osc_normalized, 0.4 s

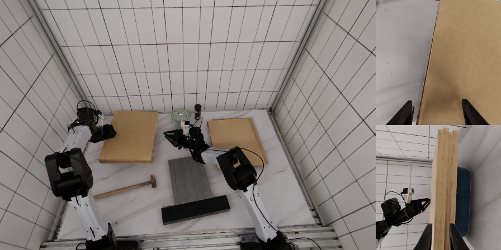R 506 123 109, 43 90 -11, 4 -13 -99, 24. L 491 418 122, 54 -9 -84, 18 -96 21, 60. Camera -113 1 919, 65 1 -76, 2 -100 0

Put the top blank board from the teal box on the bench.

[0.005, 0.111, -0.013, 0.033, 0.030, 0.015, 0.48, 0.000, 0.000, 0.000, 0.000, 0.000, 0.000, -0.30]
